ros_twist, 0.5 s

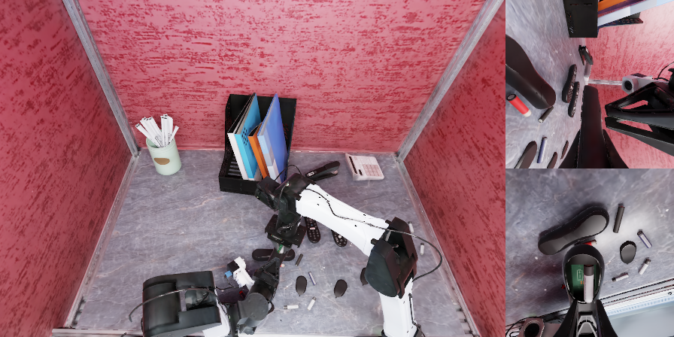R 243 -18 135, -17 4 -99, -46 -89 4, 17. L 205 2 109, 87 -47 -13, 12 -5 99, 20. Camera -111 81 910, 65 -1 -76, -1 -100 1

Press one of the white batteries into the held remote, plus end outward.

right_twist: {linear: {x: 0.001, y: -0.001, z: -0.001}, angular: {x: 0.01, y: 0.00, z: 0.00}}
right_gripper: {position: 0.017}
left_twist: {linear: {x: 0.000, y: 0.000, z: 0.000}, angular: {x: 0.00, y: 0.00, z: 0.00}}
left_gripper: {position: 0.000}
